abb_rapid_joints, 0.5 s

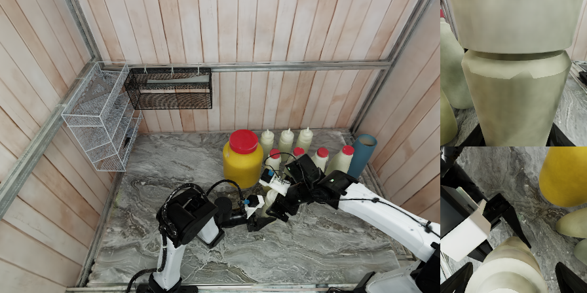R joints 40 84 71 -46 -12 -18, 258 -45 182, 24 49 -84, 88 -47 -2, 93. L joints -39 115 29 83 39 2, 256 -38 112, 21 -98 -3, -98 -21 -1, 57. Camera -139 101 911, 66 4 -75, 3 -100 -3
T_ROB_R: MoveAbsJ [40.1,84.0,70.7,-45.8,-12.1,-18.5], vmax, fine, tool0;
T_ROB_R: g_MoveTo 92.9;
T_ROB_L: MoveAbsJ [-38.5,114.8,29.3,83.0,38.8,2.1], vmax, fine, tool0;
T_ROB_L: g_MoveTo 57.3;

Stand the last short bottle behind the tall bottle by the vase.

T_ROB_R: MoveAbsJ [40.2,84.0,70.6,-45.7,-12.5,-18.5], vmax, fine, tool0;
T_ROB_R: g_MoveTo 17.4;
T_ROB_L: MoveAbsJ [-38.5,114.8,29.4,83.0,38.4,2.1], vmax, fine, tool0;
T_ROB_L: g_MoveTo 16.4;
